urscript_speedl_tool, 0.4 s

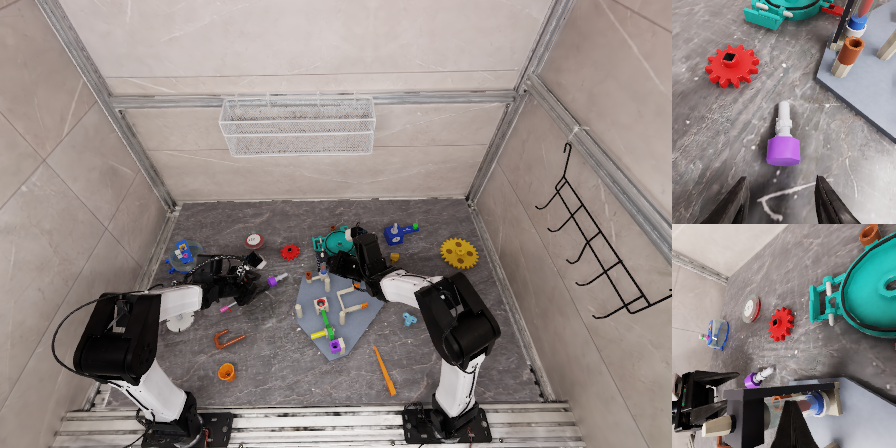R -25 801 516, -68 51 53, 67 73 15, 0. L -236 853 473, 60 65 47, 61 0 -79, 45. Camera 896, -1 77 64, 100 1 0

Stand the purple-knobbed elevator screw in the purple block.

speedl(in_tool([0.000, 0.000, 0.000, 0.00, 0.00, 0.00]), a=5) # right
rq_move(255) # right
speedl(in_tool([-0.003, 0.004, 0.040, -0.02, -0.01, -0.01]), a=5) # left
rq_move(129) # left
